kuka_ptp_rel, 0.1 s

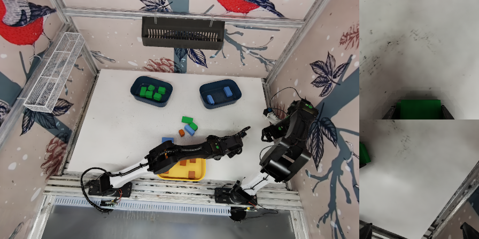R joints -33 99 88 -79 -6 -59, 271 -465 145, 3 8 -100, 44 -90 -6, 90. L joints -70 153 129 -20 -14 -13, 265 -316 18, 46 -56 -69, -78 -62 -1, 42. Camera -121 -16 978, 48 1 -88, 6 -100 2

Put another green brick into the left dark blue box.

R: GRIP(90.8)
L: GRIP(0.0)
